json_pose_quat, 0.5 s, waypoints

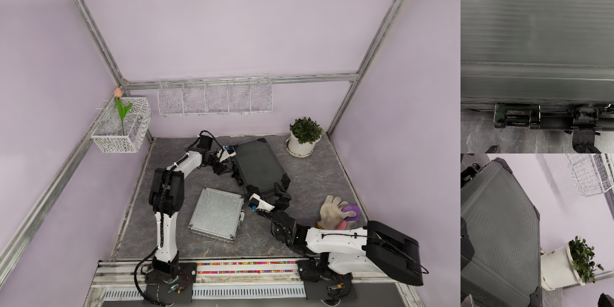R 264 -109 166, 99 8 -12, 14 -47 87, 92. L 464 71 81, 19 -68 -71, -95 -30 3, 61. Camera -109 40 890, 63 2 -78, -1 -100 -3
{"right": {"position": [0.264, -0.109, 0.166], "rotation": [0.314, 0.628, 0.407, 0.584], "gripper": 0.092}, "left": {"position": [0.464, 0.071, 0.081], "rotation": [0.236, 0.748, -0.543, 0.300], "gripper": 0.061}}

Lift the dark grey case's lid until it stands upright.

{"right": {"position": [0.264, -0.109, 0.165]}, "left": {"position": [0.486, 0.060, 0.061], "rotation": [0.294, 0.702, -0.521, 0.386], "gripper": 0.063}}
